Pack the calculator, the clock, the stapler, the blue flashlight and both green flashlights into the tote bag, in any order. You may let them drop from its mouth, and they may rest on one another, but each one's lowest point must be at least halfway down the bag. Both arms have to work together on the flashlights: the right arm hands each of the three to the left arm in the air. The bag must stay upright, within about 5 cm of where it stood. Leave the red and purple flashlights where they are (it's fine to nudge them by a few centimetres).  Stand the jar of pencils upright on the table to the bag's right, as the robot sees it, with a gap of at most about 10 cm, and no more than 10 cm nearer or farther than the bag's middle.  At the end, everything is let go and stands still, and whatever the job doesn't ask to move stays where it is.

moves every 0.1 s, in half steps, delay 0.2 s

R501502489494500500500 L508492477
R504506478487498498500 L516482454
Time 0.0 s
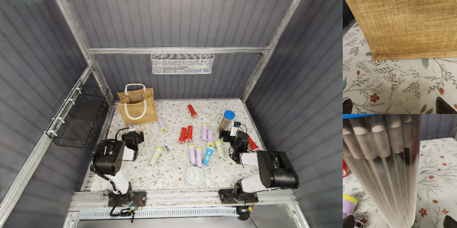C551 R593698381500532595600509497091 L429713382473545585596512524092

R505506467479496498492 L535470440497504503500
R505508459474496497492 L551456446497510503500
R506516457470494496495 L555458453495510504500
R503520453463494496495 L562478463485514506500
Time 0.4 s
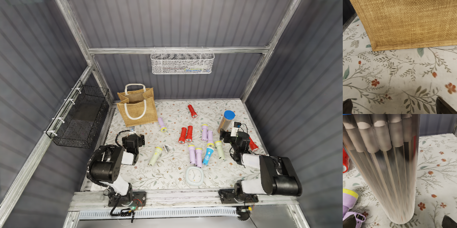C551 R594698377500539592600508497084 L434709374476546586597514519092

R501520452462492497495 L569494472476518511500
R500514456464492498500 L561502482474518512500
R499516452462492497495 L564488492474522512495
R495518447457492496495 L569476495477524513495
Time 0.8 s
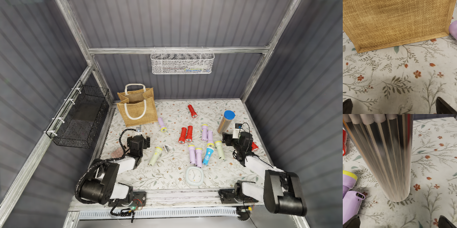C551 R594699371499552585600506498080 L447707370485552584598518506092

R495512454464492498500 L561476495481522512500
R492508450462492497500 L566478491479526512500
R491508446458492498500 L568482489473530514500
R492504457466494497500 L555482490478524510500
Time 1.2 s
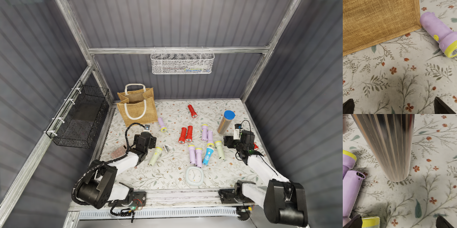C551 R594701364498567574600504499075 L457704369493560579597523492087

R491500455465494495493 L560480491476528511500
R487500448459494495493 L561490482471532515500
R481494443455494494493 L571492479463538517500
R480492443453494495500 L575488478461540517500
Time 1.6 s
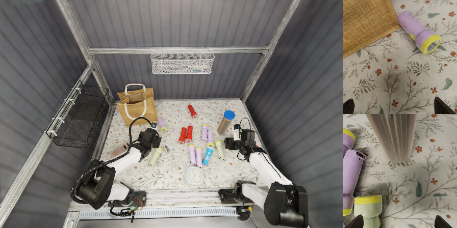C551 R593702358496579561600504501069 L467701369500568573594526476087

R477498436446496495500 L565492473459540518495
R474502432444496493500 L559496466457540519495
R473496435444498493500 L549498461456540519500
R471492436444500493500 L544498458456540521500
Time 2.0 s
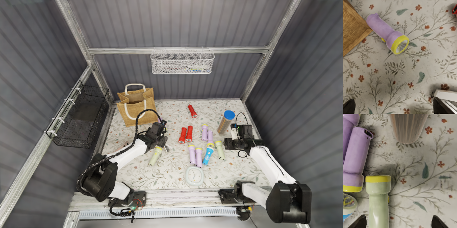C551 R589699353496590543600502506066 L478698368508580560585526455083

R470486438444502493500 L537496456456540521500
R467484437444502493500 L532496453454540520500
R470498440448504494500 L523498452452540520500
R473516441450504494500 L519498449452540520500
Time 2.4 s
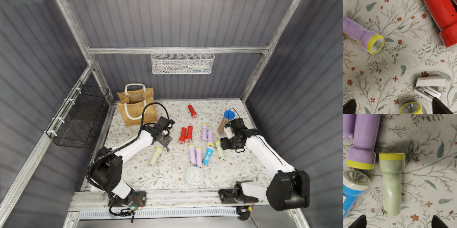C551 R582697348497598520600501509066 L486696365509590542573522435083

R486544450463504494500 L511500443452540520500
R494558466476504496500 L506498440452538520500
R502546477489504497500 L500498448461530517500
R502530485493504498500 L498508451461528515500
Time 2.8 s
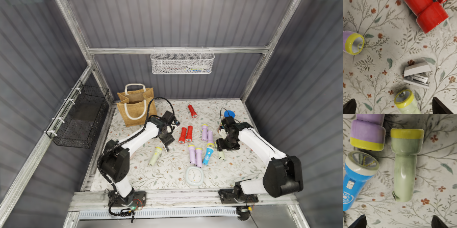C551 R578702343499600502600500509066 L489696361506597522559514420083

R500512492 L498520449459530516500
R500504494 L499530459468524513500
R501504489493502498500 L498532465477516509500
R502506485493500498500 L499526473487510504500
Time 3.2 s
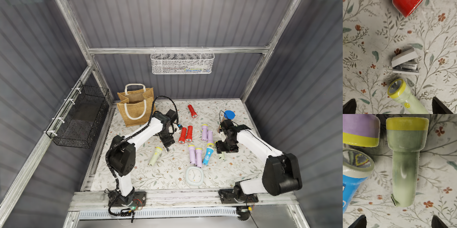C551 R578705342499600502600500507066 L489699358501600506548505413083

R502504485493500498500 L498526478488506503500
R502504485493500498500 L499526482490506501500
R502502487493500498500 L502526485492504500500
R501502489 L502528485492504500500
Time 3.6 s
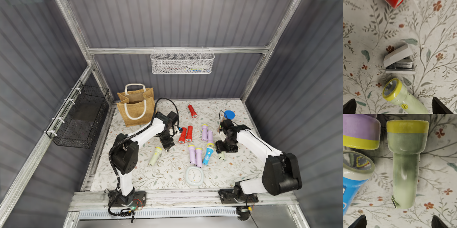C551 R578705342500600501600500507066 L488702356499600502546503411083

R502502493 L501526487492504502500
L501524487492504502500
L501518487492502502500
L500514485494502502500
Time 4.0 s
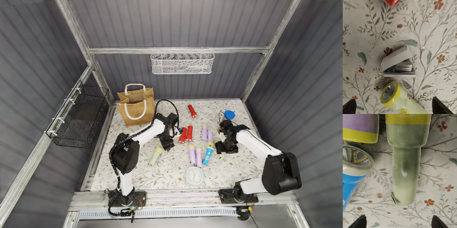C551 R579706341500600499600500507066 L488705356499600502545502411083

L500510485494502500500
L500508485492502502500
L500504485494502502500
L501504487494502502500
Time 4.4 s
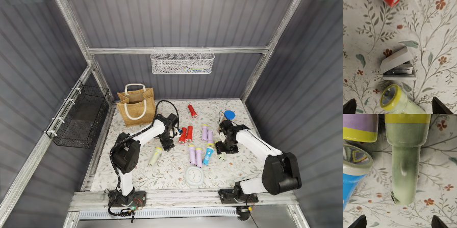C551 R579706340501600499600500507066 L488706355499600502545502411083

L501504487494502500500
L499504490494502502500
L498504492
L498502494
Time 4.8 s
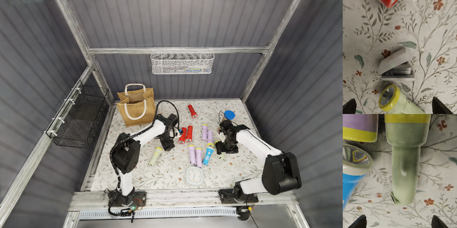C551 R579706340501600499600500507066 L489706355500600501545501410083

hold
hold
hold
hold
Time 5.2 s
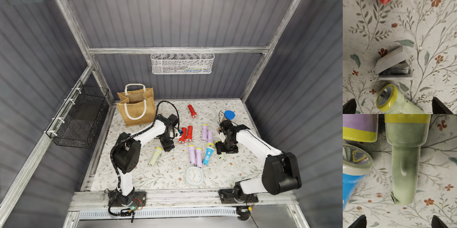C551 R579706340501600499600500507066 L489706354499600499544500410083

hold
L504520507500498500500
L508540512499494498500
L508562512501494498500
L508576512501492498500
L505570511503494497500
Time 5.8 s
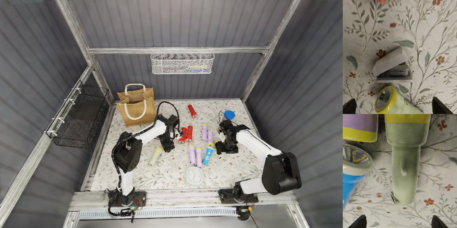C551 R579706340501600499600500507066 L489711354498600498544499410083

L508558512505494496500
L506544513507494496500
L506536513507494496500
L505524511505494496500
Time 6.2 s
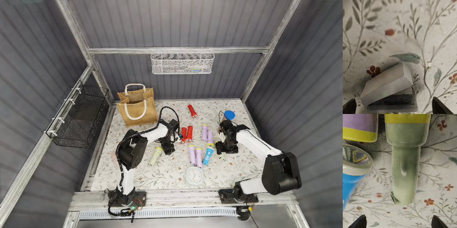C551 R579706340501600499600500507066 L489721354498600497544498410083

L502516508504494499500
L502508506504494499500
L499506504
L499506502502494499460
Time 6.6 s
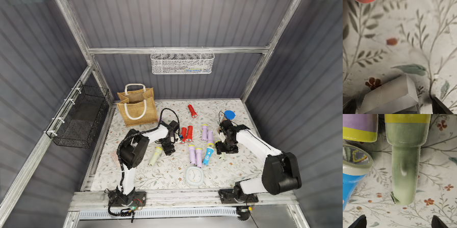C551 R579706340501600499600500507066 L490723355499600498545499410083

L498504501500496500460
L498504499500496500460
L496504499500498500460
L496504499500498500460
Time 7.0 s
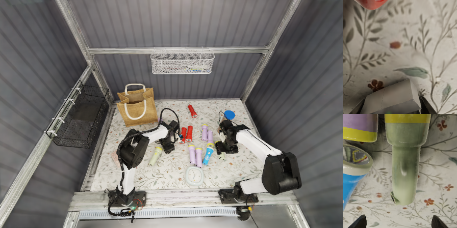C551 R579706340501600499600500507066 L490723356499600499546500411056

L496504499500498500460
L496478499
L496452499
L497408503502496499490
L499362513505494496490
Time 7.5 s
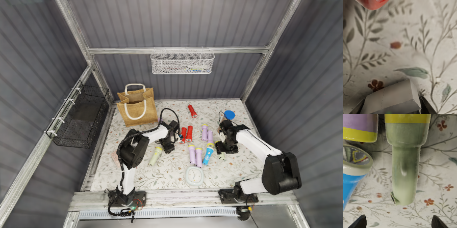C551 R579706341501600499600500507066 L490723355499600499546499411056

L506328534518488489490
L501360527518490489490
L493364527518484491490
L483370536518476491490
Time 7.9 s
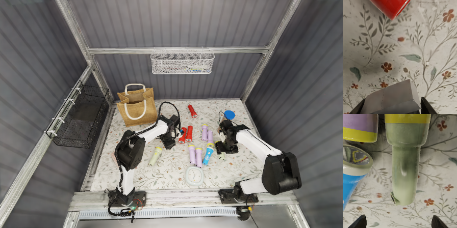C551 R579706341501600499600500507066 L492705359502600504549502413056

L481350556527468486490
L475338572534464482490
L465336575538462481490
L456342577538460481490
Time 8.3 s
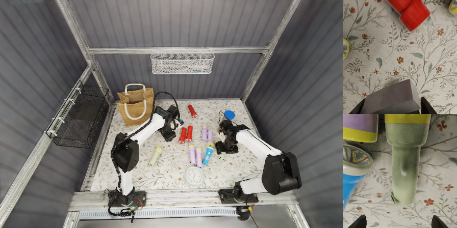C551 R579706341501600499600500507066 L492689365507599512559505420056

L447350578540458480490
L437360578540458480490
L430368583540458480490
L421378587540458480490
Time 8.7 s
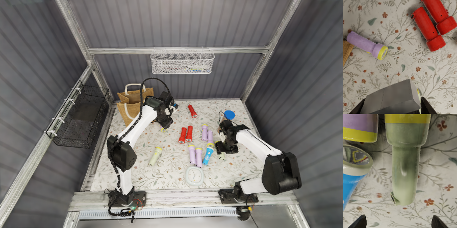C551 R579706341501600499600500507066 L486670378513595530575511434056

L416386591540458480490
L421410585537462483490
L426428584533466486490
L435440583532468487490
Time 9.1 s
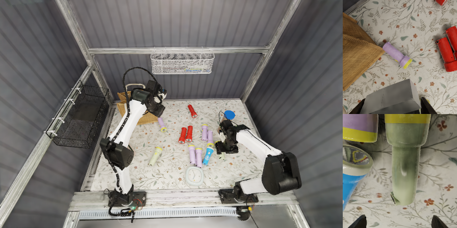C551 R579706341501600499600500507066 L474656390513587547588511454056

L454450565526478490490
L450450566528478490490
L445446568532478489490
L431442578536474488490
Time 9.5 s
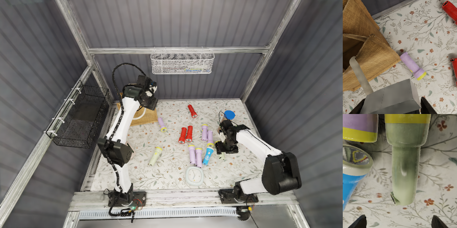C551 R579706341501600499600500507066 L466654398511584554594510466056

L441446569533478491490
L441452569531480491490
L439456572530480489490
L427454579532476489490
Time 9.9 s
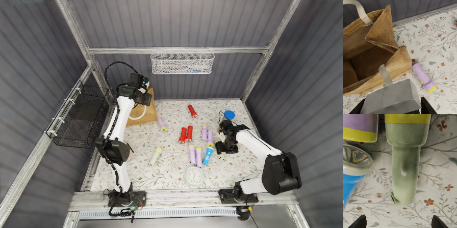C551 R579706341501600499600500507066 L457652405507579561597508478056

L438450568531480491490
L440450567533482491490
L440452567535482490490
L430456574535480490490
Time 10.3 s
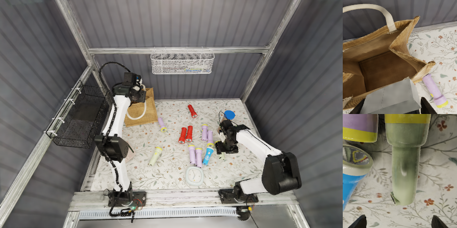C551 R579706341501600499600500507066 L447653413503575566599505489056

L441462563529484494490
L457484554524488495490
L473490545524492495490
L479494542524494497490
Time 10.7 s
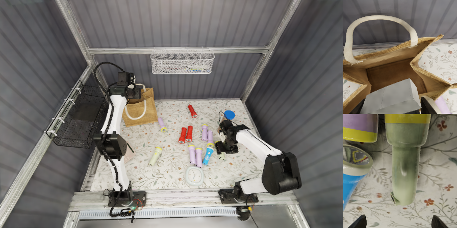C551 R579706341501600499600500507066 L438654420500571571600502499056

L475490536522494498490
L475466530525494499490
L479456529525496501490
L484460525523498502490
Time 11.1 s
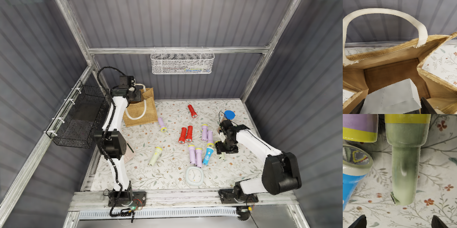C551 R579706341501600499600500507066 L437661423500571571600500500056

L487466520521498500490
L487468518519498501490
L487466518519498501490
L487462518521498502490
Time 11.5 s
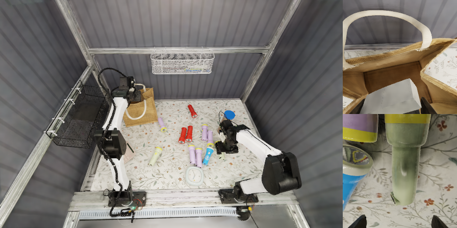C551 R579706341501600499600500507066 L437664424500570572600500501056

L487460518521498502490
L485456515519498501490
L485442515521498502490
L485440515521498502525
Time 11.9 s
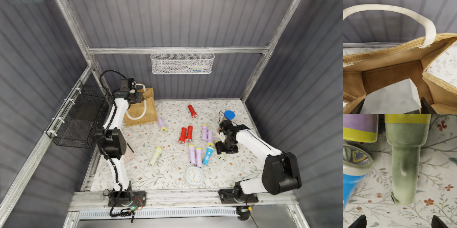C551 R579706341501600499600500507066 L437667424500570571600500501056

L485440515521498502525
L485442513521498502522
L486446510517498501500
L491454505513498501500
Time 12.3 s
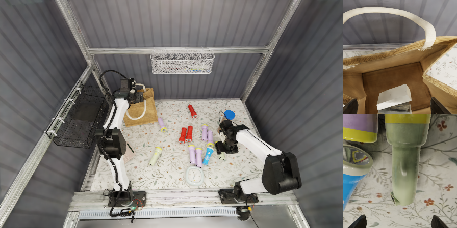C551 R579706341501600499600500507066 L436665426499568574600500501080

L496464501509500502500
L500472500507500502500
L500480500
L500490500
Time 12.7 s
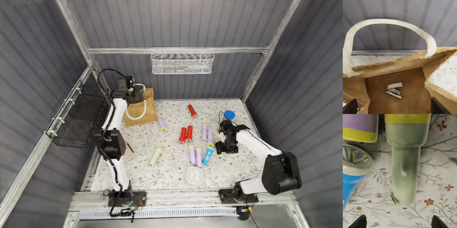C551 R579706341501600499600500507066 L435661426499564577600500502080

hold
L502506499
L502506499
L502506499
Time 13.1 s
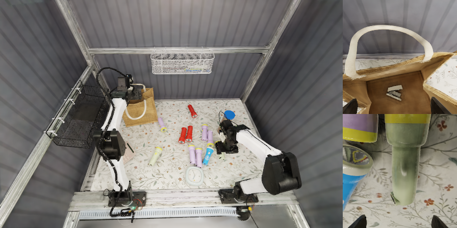C551 R579706341501600499600500507066 L435659426499563578600500502080

L502506499
L502506499
L502506499
L502506499
L502506499
L500506500
L500506500
L500506500
L500506500
L500506500
L500506500
L500506500
L498504501
L498504501
L500504500
hold
R505522503 L502490491
R509546504 L503478482499502498500
R511566501 L511466472501504496500
R511578495 L519452463503508495500
R507570496 L536440450505514490500
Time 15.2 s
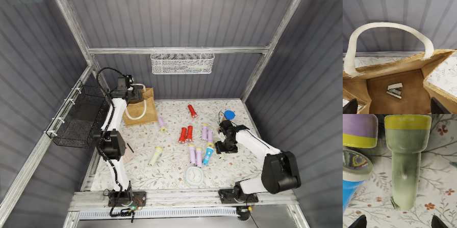C551 R579710341500600499600500507066 L435659425499565576600500502080

R502564501 L552438441509520487500
R502554501 L570450438508526483500
R502548501 L580472439505530480500
R504532499 L584486446502532479505
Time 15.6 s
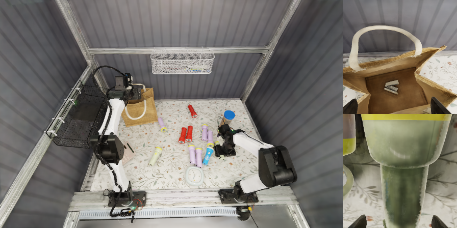C551 R579719341501600498600500507066 L439650418505562579600497496080

R503520497 L584492451504532478505
R504512493 L582488451506532477500
R505512488 L584480451507532475500
R506512484496498499460 L582476451511532474500
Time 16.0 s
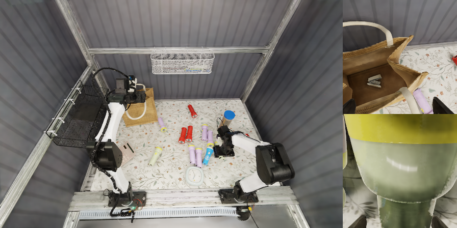C551 R579722343500600501600500507066 L450650410521562576598488483084

R506512484496498499460 L580476452511532474500
R506484486496498499460 L579480450509532474500
R503458489496498501465 L578480453509532474500
R500428492499498502465 L571484457509530474505
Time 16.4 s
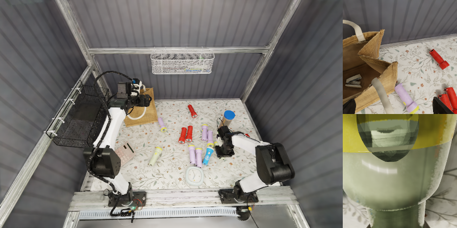C551 R580723342501600500600499508036 L460649403537557574593480469084

R495402504506498505465 L563488459508528477505
R489390513510496507490 L556488463508526477500
R492420507506496507490 L542486473508520483500
R482432511511492516490 L547486468507522481500
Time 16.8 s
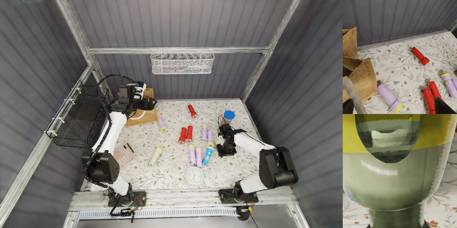C551 R580712343500600502600500509036 L468649398550552569586473458088

R473436520519488524490 L555486459507526479500
R459426537532484532490 L562492449508530477500
R447416553542482538490 L566494446507532475500
R435418556545480539490 L566494446509534474500
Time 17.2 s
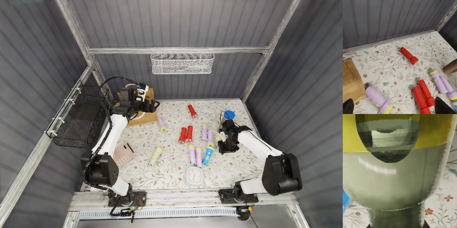C551 R578704344493600507599506513036 L474649394560547565580468449088

R428420562545480541490 L564492448509534473500
R419420565548478542490 L562494447509534473500
R411416567550478544490 L559494445509534473500
R404414565552478543490 L555494447509534474500
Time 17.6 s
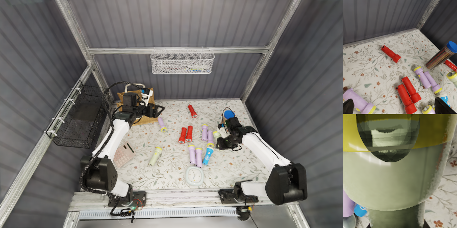C551 R571697349476595521596520522036 L482652387572539557569462439088

R397414561552478543490 L553494447509534474500
R418428547541482534490 L542490457508528479500
R419434542539486535490 L540492457509526481500
R414434540540486536490 L542494457509526481500
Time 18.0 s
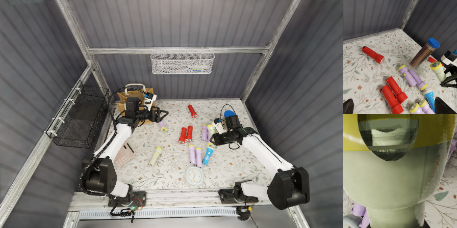C551 R559690357459584535589529535036 L488654382582531547557457430089

R418438534537488533490 L538496460508524483500
R411430538539486535490 L539500462506524484500
R408424541542486538490 L539500464508524483500
R411426538540488536490 L538506466506522484500
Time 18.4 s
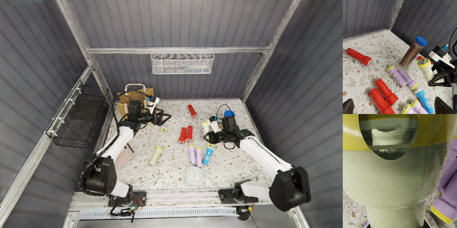C551 R550687360448575541584533544036 L493654378588524541547456424089

R406428535538486537490 L542514473502518487500
R402428537538486537490 L546516485499514490500
R402432535537486535490 L545520491498510492500
R399434531538488537490 L544528495496508495500
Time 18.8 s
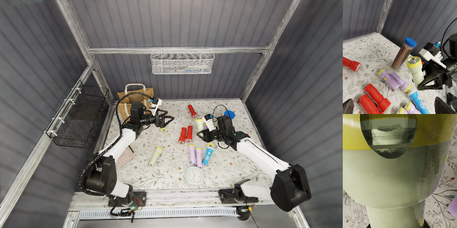C551 R538682364437562547576537553036 L499654376592518535539457419089

R397428532540488536490 L540530501497504497500
R397424532540488538490 L538530503
R405430538537492533490 L535530506
R416436541532496530490 L533524505
